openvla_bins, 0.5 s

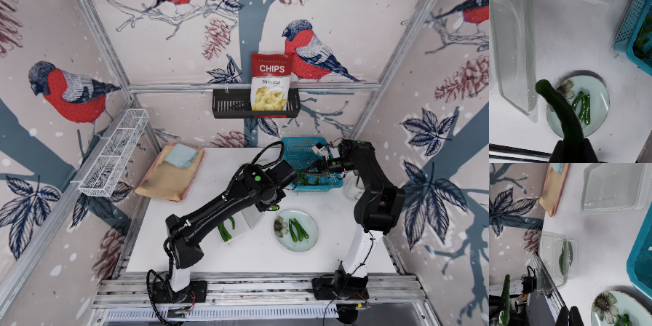R 264 37 843, -89 23 40, 46 37 81, 0. L 93 133 724, 20 31 93, 84 -54 0, 15. Camera 898, 0 -64 -77

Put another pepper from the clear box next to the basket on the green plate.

128 128 128 128 128 128 0 175 134 134 139 134 111 36
